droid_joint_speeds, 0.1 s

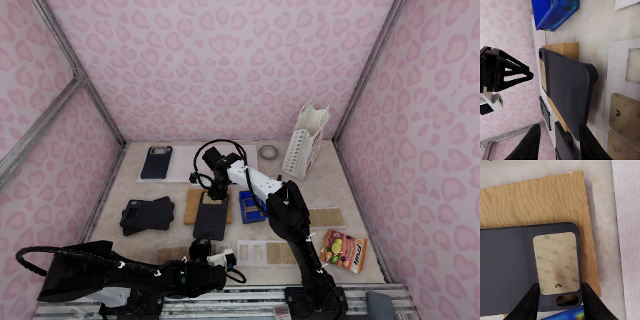R joints 41 128 113 -58 -8 -39, 366 45 92, 11 30 -95, 98 -17 6, 42. L joints -83 85 28 -3 -63 31, 178 67 80, 91 -11 -41, -41 2 -91, 41. Camera -118 -55 890, 64 0 -77, -1 -100 0

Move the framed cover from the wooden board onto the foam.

[-0.40, -0.77, -1.16, 0.80, 0.45, 1.32, 0.55, 0.00, 0.00, 0.00, 0.00, 0.00, 0.00, 0.55]
